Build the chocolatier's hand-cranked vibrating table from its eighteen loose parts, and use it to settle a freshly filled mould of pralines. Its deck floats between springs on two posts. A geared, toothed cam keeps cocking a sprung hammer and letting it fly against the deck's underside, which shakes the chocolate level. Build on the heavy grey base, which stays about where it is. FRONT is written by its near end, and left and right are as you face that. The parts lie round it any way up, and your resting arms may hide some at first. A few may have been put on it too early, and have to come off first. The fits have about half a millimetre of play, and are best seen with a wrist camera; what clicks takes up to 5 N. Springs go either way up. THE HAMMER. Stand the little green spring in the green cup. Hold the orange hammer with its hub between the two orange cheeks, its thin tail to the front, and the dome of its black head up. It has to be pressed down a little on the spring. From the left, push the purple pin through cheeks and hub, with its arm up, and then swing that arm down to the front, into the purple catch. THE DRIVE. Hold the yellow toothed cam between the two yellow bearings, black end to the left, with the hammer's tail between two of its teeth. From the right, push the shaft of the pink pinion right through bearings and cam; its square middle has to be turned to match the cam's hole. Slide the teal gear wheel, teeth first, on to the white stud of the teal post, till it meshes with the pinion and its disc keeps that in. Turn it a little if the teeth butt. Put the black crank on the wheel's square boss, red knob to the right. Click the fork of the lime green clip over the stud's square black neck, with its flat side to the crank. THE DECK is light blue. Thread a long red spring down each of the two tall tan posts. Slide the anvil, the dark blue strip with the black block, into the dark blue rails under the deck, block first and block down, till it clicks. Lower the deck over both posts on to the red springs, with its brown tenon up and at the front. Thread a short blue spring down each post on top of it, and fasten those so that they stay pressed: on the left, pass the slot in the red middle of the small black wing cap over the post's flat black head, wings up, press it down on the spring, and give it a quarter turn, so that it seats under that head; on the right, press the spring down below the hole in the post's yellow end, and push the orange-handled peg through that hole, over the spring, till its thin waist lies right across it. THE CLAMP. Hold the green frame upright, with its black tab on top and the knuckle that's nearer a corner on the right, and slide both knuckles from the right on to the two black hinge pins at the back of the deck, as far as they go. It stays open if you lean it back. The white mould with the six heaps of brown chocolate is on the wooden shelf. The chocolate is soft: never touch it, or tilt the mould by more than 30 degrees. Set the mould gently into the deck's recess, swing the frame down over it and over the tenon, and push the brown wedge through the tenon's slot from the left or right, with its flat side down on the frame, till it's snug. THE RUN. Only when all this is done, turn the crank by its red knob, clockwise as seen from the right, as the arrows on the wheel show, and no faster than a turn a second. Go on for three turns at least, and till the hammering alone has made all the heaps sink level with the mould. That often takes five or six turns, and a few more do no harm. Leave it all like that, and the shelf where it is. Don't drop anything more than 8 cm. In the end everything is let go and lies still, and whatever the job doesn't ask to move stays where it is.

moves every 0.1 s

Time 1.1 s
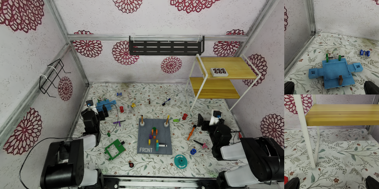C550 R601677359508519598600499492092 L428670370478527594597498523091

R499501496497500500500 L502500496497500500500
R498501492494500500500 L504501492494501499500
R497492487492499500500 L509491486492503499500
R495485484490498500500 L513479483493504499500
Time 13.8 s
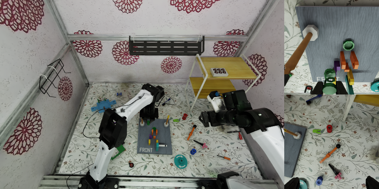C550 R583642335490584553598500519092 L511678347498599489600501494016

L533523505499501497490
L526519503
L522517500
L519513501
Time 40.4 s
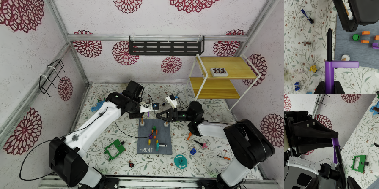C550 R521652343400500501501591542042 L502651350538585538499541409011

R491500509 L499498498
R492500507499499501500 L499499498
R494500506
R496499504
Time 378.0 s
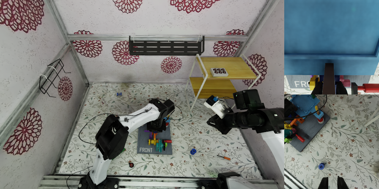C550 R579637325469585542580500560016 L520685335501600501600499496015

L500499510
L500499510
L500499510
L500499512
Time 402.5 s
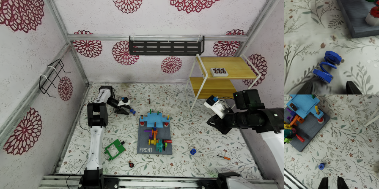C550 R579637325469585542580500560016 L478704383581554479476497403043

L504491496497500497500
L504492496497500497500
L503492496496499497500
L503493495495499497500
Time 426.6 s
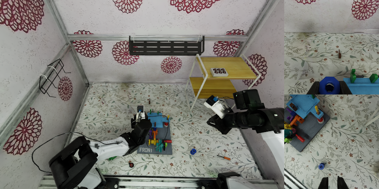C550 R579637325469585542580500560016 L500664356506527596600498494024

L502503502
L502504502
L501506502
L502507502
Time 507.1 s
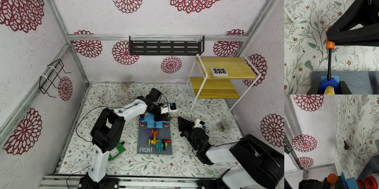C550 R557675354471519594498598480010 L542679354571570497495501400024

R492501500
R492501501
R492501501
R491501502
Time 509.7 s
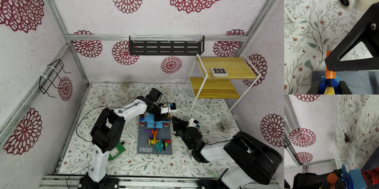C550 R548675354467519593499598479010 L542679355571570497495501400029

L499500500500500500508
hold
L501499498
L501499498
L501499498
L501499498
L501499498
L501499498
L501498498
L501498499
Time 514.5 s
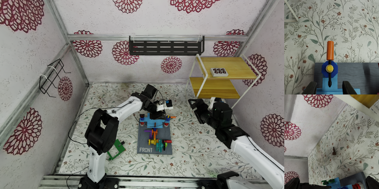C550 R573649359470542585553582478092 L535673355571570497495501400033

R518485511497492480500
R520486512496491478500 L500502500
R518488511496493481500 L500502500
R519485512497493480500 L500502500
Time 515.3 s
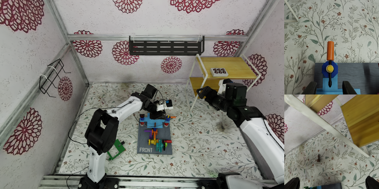C550 R585635367479554581580557483092 L535673355571570497495501400033

R520487512497494482500 L500502500
R521485512497493480500
R523486511496493478500 L500502500
R520488512496494482500
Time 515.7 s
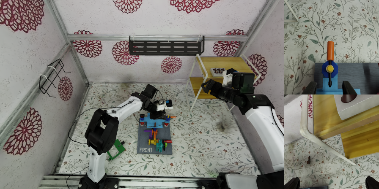C550 R592627371484558580590542487092 L535673355571570497495501400033

R522486512497494480500
R525486512495494478500 L500502500
R522488512496495481500
R523487514497495481500
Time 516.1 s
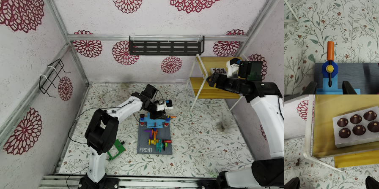C550 R597620375490560579596528492092 L535673355571570497495501400033

R521491512496495482500
R521489515497495483500
R516496510497497487500
R513501510497497489500
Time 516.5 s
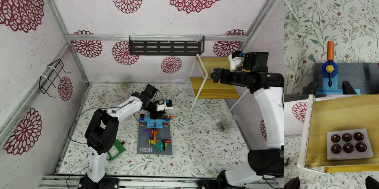C550 R602614378495562578599513496092 L535673355571570497495501400033

R511503511497498491500
R512500516499498491500
R512501515499499492500
R510501513499499493500
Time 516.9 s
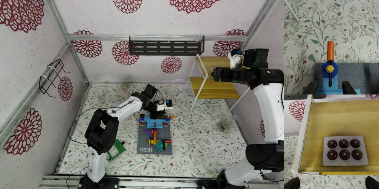C550 R604613381497562578600506499092 L536672355571570497495501400033

R509501510499500495500
R507503510500500496500
R506505512500500497500
R506506514
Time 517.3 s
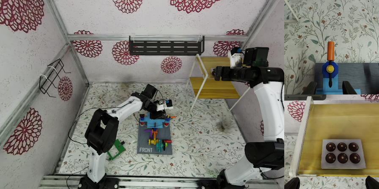C550 R605612383498562578600503500092 L536672355572570497495501400033

R506506515
R506504513
R505501510
R505499509502500498500
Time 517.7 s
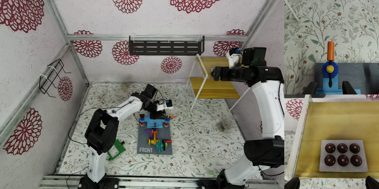C550 R605614384498563577600503500092 L536672355572570497495501400033

R505499509502500498500
R504499508
R503500506
R501500503
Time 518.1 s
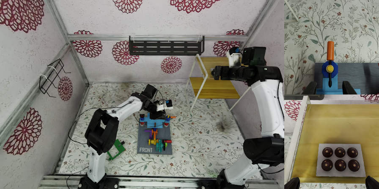C550 R606614386499563578600502500092 L536673355571570497495501400033

hold
hold
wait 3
R502501502
R503502504
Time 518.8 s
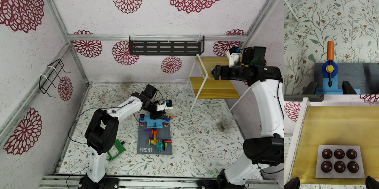C550 R606614386499562578600501500092 L535673355571570497495501400033

R504503506500501500500
R504503507
R503502506
R504502507
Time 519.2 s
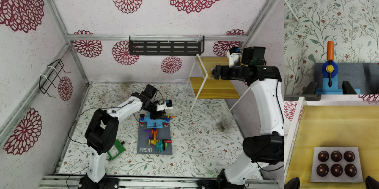C550 R608615388500562578600501499092 L535673355571570497495501400033

R504501508500501500500
R503500507
R503500507
R503501505
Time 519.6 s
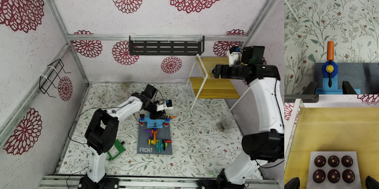C550 R609615390501562578600501499092 L535673355571570497495501400033

R502501505
R500503504
R498503504
R498503503
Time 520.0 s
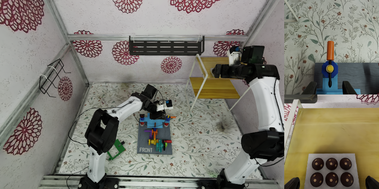C550 R610616391501562578600501498092 L535673355571570497495501400033

R497503504
R497503505
R497503505
R497504505
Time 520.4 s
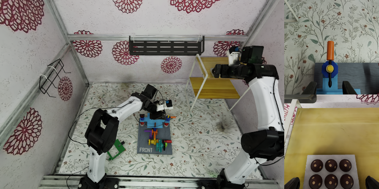C550 R610616392501562578600501498092 L535673355571570497495501400033

R497503505
R497501505
R498502505
R498502505
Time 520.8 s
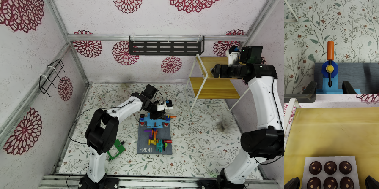C550 R610617393501563578600501498092 L535673355571570497495501400033

R498501505
R498501505
R497502504
R497502504
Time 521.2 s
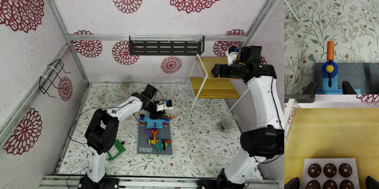C550 R610617394501562578600501498092 L535673355571570497495501400033

R497502503501499500500
R497504503
R497506503
R497508501
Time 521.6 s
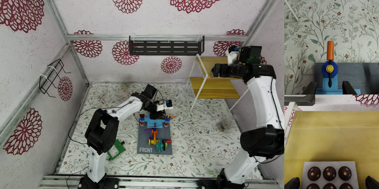C550 R610617395502561579600500498092 L535673355571570497495501400033

R497509500
R496509499498499501500
R496506498
R496503498
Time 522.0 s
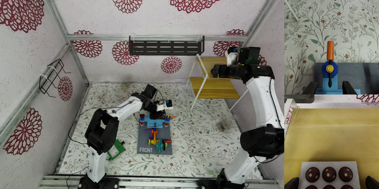C550 R610619395502562579600500498092 L535673355571570497495501400033

R496503498
R496503498
R496503498
R497502498
R497501498
R497499498
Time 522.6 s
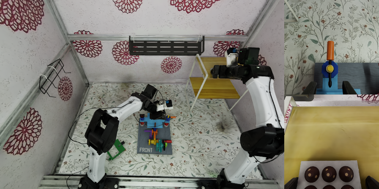C550 R610620395501563578600501498092 L535673355571570497495501400033

R497499498
R497497498
R498497498
R498497498
R498497499
R498497499
R498498499
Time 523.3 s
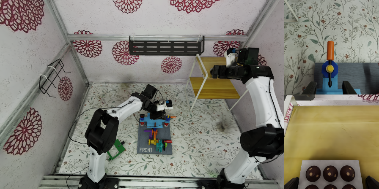C550 R610620395501563578600501498092 L535673355571570497495501400033

R499498499
hold
hold
hold
hold
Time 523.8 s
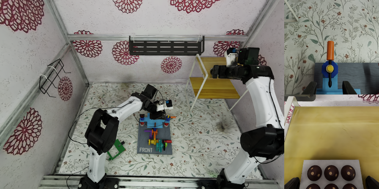C550 R610620394501562578600501498092 L535673355571570497495501400033

R501500500500501500460
R501500500500501500460
R501500500500501499460
R501500500500501499460
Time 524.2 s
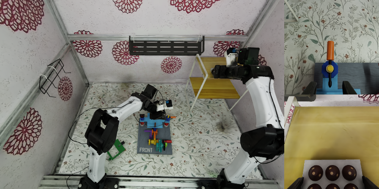C550 R610620394501562578600501498078 L535673355571570497495501400033

R501500500500501500460
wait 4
R501499498499500500490 L489495496500496501500
R501498496 L478490492500491503500
R501497494 L467481487500487504500
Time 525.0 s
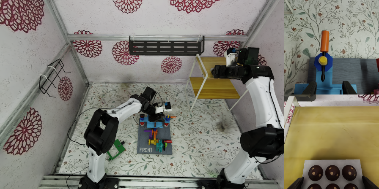C550 R610620394501562578600501498078 L532677352569573496498497400033

R502495492 L462464489503484503500
R502494491 L465457491504484502500
R502493489 L463463489502484503500
R503492488 L461473486499483504500
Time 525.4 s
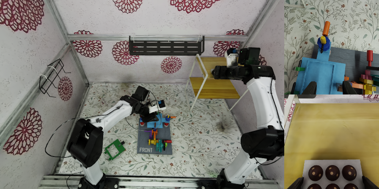C550 R609619392501564577600501498078 L521666348567574508512500401033

R503491488 L460481484498483505500
R503493487 L458483482498482505500
R503496487 L457483482499481504500
R503498487 L457485483499481504500
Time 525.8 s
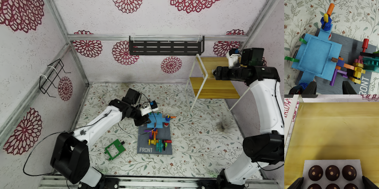C550 R609617388501563577600501498078 L509663343561577517528498404033

R503498488 L456487483499481504500
R503498487 L456489482498481504500
R503498488 L457492481498482505500
R504497488 L457494480498481505500
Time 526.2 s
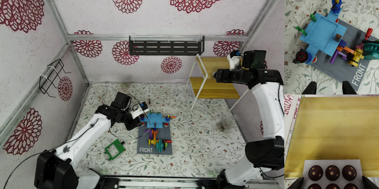C550 R608617383501564577600501498078 L496661338555580526545498410033

R504496488 L456496479498481505500
R505497489 L457498480498482504500
R505497488 L456499480498482504500
R504497488 L456501480498482505500
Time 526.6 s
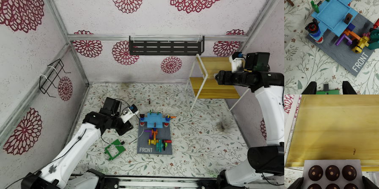C550 R608616379501564577600501497078 L483661333547582533560498420033

R504497489 L459503480498483505500
R503497487 L458504480499482505500
R503498485 L457505479499482504500
R503499489 L468503484499486503500
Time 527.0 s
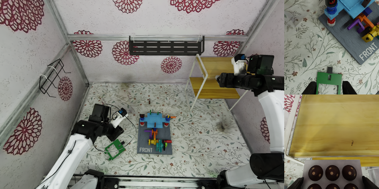C550 R608616374501563577600501497078 L471662328537584539573500431033

R504497490 L477501489500490502500
R506496489501500499490 L484500493501493502500
R500501488501501498490 L488500494501495501500
R494503487502501498490 L492498495502496501500
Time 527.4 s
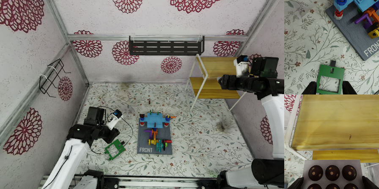C550 R608615369502563577600501497078 L466663326534585541577500436033

R482509489503501498490 L495496497502498501500
R472512495504502498490 L496497498
R477507501504502499490 L496497498
R479507505505504499490 L496497498
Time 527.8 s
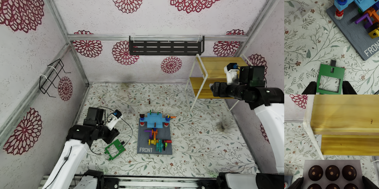C550 R598621365501565576600499499078 L466663326534584541577500437033

R479508506505505500490 L497497498
R473513503505505500490 L498498499
R468513503505504501490
R470512503505505501490
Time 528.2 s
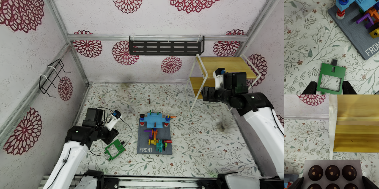C550 R587627363501565576600499499078 L465662325533584543578501437033

R471512504505506501490
R483505506505506501490
R482506505505506502490
R479508505505506502490
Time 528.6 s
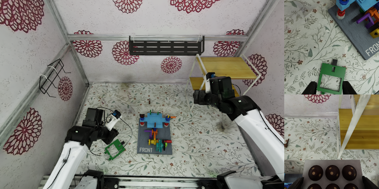C550 R579631362502565576600500498078 L465662325533584543578501437033

R470514503504505501490
R478510504504504501490
R480511506504505501490
R477516507503505501490
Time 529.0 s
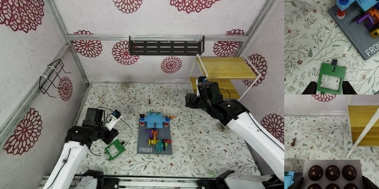C550 R568635360501563577600501498078 L465662325533584543578501437033

R468522505502505501490
R475518507501504500490
R478518507501505500490
R477518506502505500490
